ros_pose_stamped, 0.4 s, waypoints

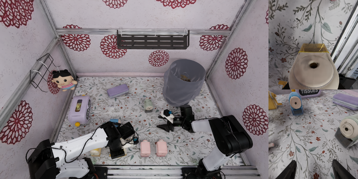R 289 -103 59, 22 88 -43, 97 -25 -1, 65. L 101 150 83, 0 -2 -100, -96 -27 0, 47. Camera -131 59 879, 65 0 -76, 0 -100 0
right_pose: {position: {x: 0.2885, y: -0.1028, z: 0.0590}, orientation: {x: -0.671, y: -0.514, z: -0.419, w: 0.332}}
right_gripper: {position: 0.0650}
left_pose: {position: {x: 0.1013, y: 0.1502, z: 0.0832}, orientation: {x: 0.796, y: -0.605, z: 0.008, w: 0.008}}
left_gripper: {position: 0.0474}

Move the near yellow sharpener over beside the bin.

right_pose: {position: {x: 0.2883, y: -0.1028, z: 0.0590}, orientation: {x: -0.672, y: -0.514, z: -0.418, w: 0.332}}
right_gripper: {position: 0.0660}
left_pose: {position: {x: 0.2534, y: 0.0718, z: 0.0901}, orientation: {x: 0.665, y: -0.747, z: 0.001, w: 0.012}}
left_gripper: {position: 0.0368}
